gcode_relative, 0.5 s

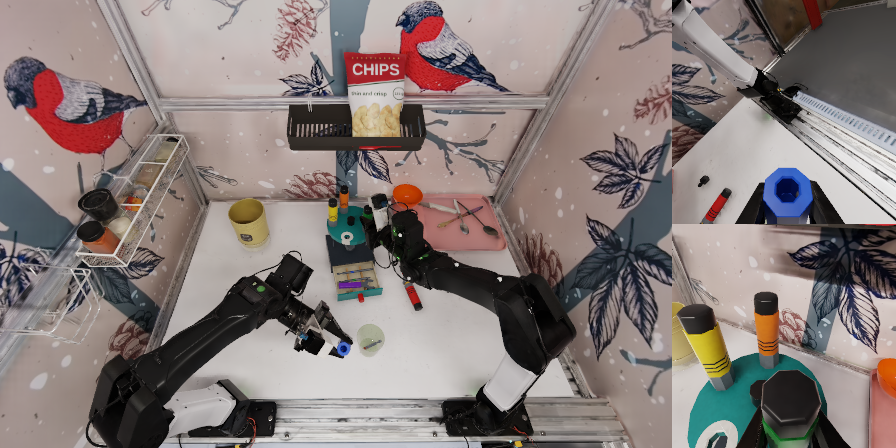R 457 -33 224, 85 46 -25, 48 -87 4, 26. L 98 43 223, -41 -83 -38, -68 56 -48, 26. Camera -131 57 885, 65 0 -76, 0 -100 0

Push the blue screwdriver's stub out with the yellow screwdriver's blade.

T1 G91 G1 X14.8 Y-4.5 Z-0.2 A0.0 B0.0 C0.0 S0.0
T2 G91 G1 X0.0 Y0.0 Z0.0 A0.0 B0.0 C0.0 S0.0
